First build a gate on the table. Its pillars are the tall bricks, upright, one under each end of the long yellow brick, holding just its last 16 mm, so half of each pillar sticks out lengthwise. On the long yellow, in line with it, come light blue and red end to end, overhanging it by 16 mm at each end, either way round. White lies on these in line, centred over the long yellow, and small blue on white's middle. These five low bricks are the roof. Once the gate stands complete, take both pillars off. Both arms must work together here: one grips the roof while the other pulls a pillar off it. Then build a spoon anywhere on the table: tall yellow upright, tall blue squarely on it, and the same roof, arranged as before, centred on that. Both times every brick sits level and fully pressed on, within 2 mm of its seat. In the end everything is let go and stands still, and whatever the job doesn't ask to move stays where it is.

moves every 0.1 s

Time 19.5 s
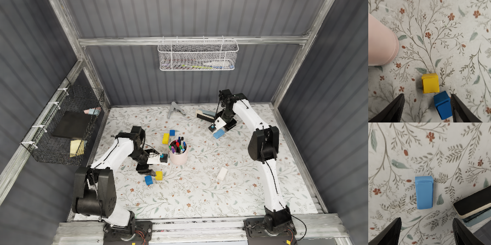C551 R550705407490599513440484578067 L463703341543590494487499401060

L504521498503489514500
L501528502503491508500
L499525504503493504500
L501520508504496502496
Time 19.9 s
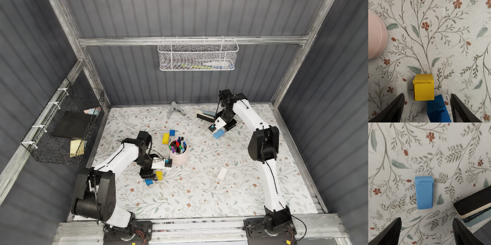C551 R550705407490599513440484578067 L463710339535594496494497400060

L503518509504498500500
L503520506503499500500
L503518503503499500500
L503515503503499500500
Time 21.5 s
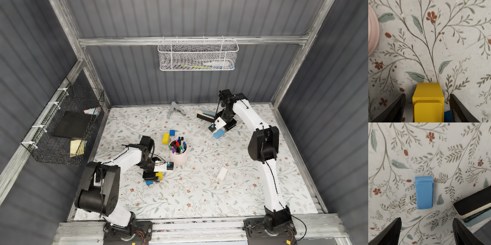C551 R550705407490599513440484578067 L464720341534594499495500400057

hold
hold
hold
hold
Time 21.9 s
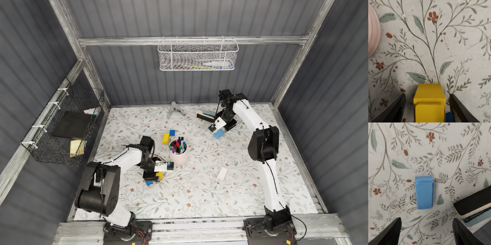C551 R550705407490599513440484578067 L464720341534594499496501400057

L500499500500500500461
L500499500500500500461
L500499500500500500480
L500499500500500500488
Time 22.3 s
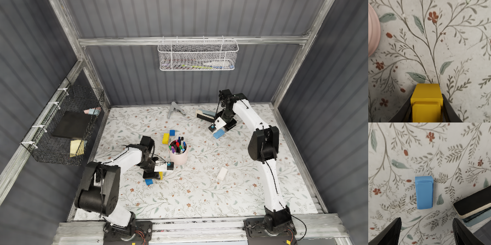C551 R550705407490599513440484578067 L464720341534594499496501400031

L500499500500500500488
L500499500500500500488
L498485500
L495471500
L509469494
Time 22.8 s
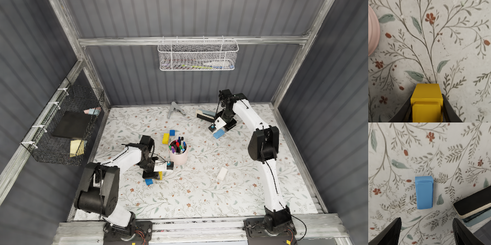C551 R550705407490599513440484578067 L464717340534594498496500400031

L523472489502500501490
L527483483
L531492481499498502490
L531498484499495502490
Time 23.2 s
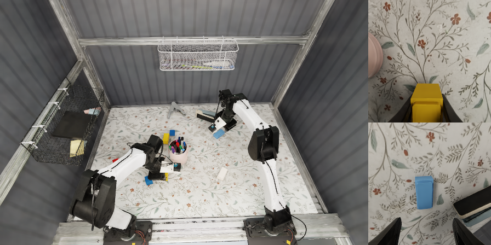C551 R550705407490599513440484578067 L473712335533595498492500400031

L536501484499495502490
L525501491500494501490
L527499496502493500490
L531500497502493501490
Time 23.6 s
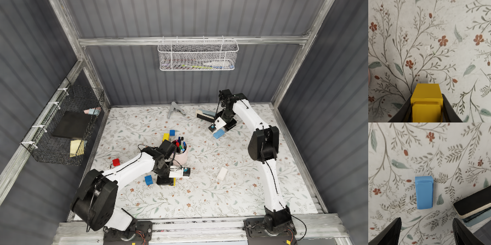C551 R550705407490599513440484578067 L482712330530595497494498400031

L540500494502495501490
L531500498502496500490
L533497507503494499490
L538494511503494497490
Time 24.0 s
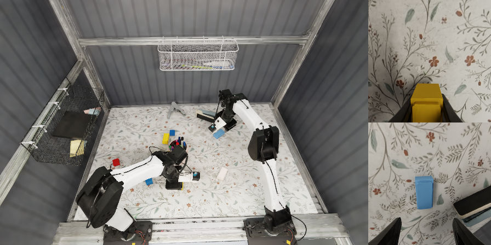C551 R550705407490599513440484578067 L492714326528596496495497400031

L548494511503495497490
L537494509503496497490
L536496510503495496490
L537497511503495496490
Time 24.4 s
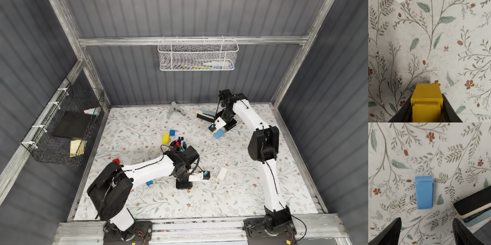C551 R550705407490599513440484578067 L503713326529596497497498400031

L543498511503496496490
L539498511503497496490
L531501511503497496490
L525504510503497496490
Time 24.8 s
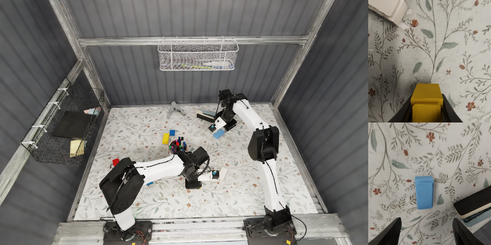C551 R550705407490599513440484578067 L512715327530595498499498400031

L522506509503497496490
L521505509503498496490
L520502510503499496490
L517499510503499496490
